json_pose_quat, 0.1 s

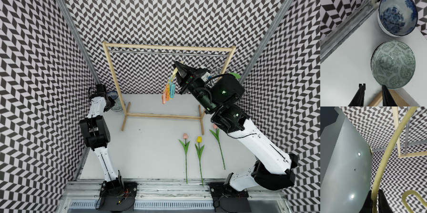R 300 16 622, 73 61 30, 7 37 -93, 8. L 505 444 131, 45 14 -88, 66 -71 22, 28. Camera -108 72 902, 62 0 -78, 0 -100 0
{"right": {"position": [0.300, 0.016, 0.622], "rotation": [0.766, -0.501, 0.315, -0.252], "gripper": 0.008}, "left": {"position": [0.505, 0.444, 0.131], "rotation": [0.023, 0.893, 0.378, 0.243], "gripper": 0.028}}

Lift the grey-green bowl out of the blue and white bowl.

{"right": {"position": [0.313, 0.025, 0.617], "rotation": [0.765, -0.510, 0.311, -0.241], "gripper": 0.000}, "left": {"position": [0.513, 0.444, 0.117], "rotation": [0.009, 0.891, 0.394, 0.224], "gripper": 0.027}}
